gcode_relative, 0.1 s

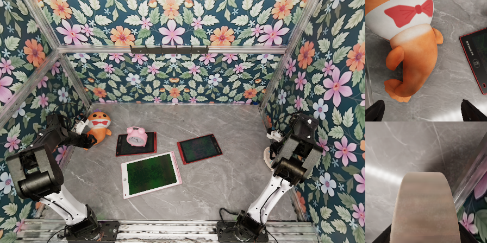R 318 -526 85, -4 9 -99, 34 -93 -10, 64. L 395 433 104, 51 -14 -85, -25 -97 1, 90. Camera -131 -67 898, 63 1 -78, 1 -100 0

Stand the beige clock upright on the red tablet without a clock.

T1 G91 G1 X0.0 Y0.0 Z0.0 A0.0 B0.0 C0.0 S49.2
T2 G91 G1 X0.0 Y0.0 Z0.0 A0.0 B0.0 C0.0 S91.8
